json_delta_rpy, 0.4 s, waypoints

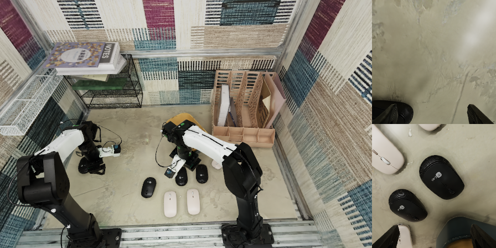R 268 -64 116, -2 -2 -100, 62 78 -3, 80. L 292 339 79, -8 -1 -100, -91 -40 8, 79. Camera -115 -65 875, 63 -1 -78, -3 -100 -1

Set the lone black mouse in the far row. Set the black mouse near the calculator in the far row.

{"right": {"position": {"x": -51.7, "y": 148.8, "z": -27.7}, "rotation": {"roll": 0.8, "pitch": -1.0, "yaw": 24.0}, "grip": 0.87}, "left": {"position": {"x": 47.1, "y": 113.4, "z": -0.7}, "rotation": {"roll": 1.3, "pitch": -3.9, "yaw": 31.3}}}
